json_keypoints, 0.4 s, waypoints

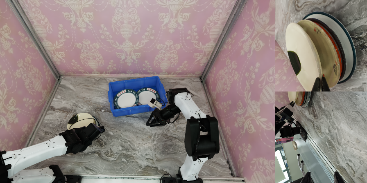R 253 -142 163, -27 75 -60, 19 -57 -80, 34. L 231 223 85, 60 30 -74, -66 -33 -68, 4. Camera -107 -91 886, 62 2 -78, 2 -100 -1
{"right": {"points": [285.6, -232.2, 235.2, 248.0, -126.7, 184.6, 258.3, -157.4, 141.5]}, "left": {"points": [158.9, 187.2, 173.2, 223.5, 219.4, 76.5, 239.5, 227.4, 93.0]}}

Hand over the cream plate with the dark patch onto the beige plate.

{"right": {"points": [287.9, -234.5, 232.1, 250.2, -131.0, 177.4, 260.8, -163.4, 135.5]}, "left": {"points": [159.4, 185.9, 167.6, 219.8, 215.5, 66.6, 243.5, 227.4, 90.6]}}
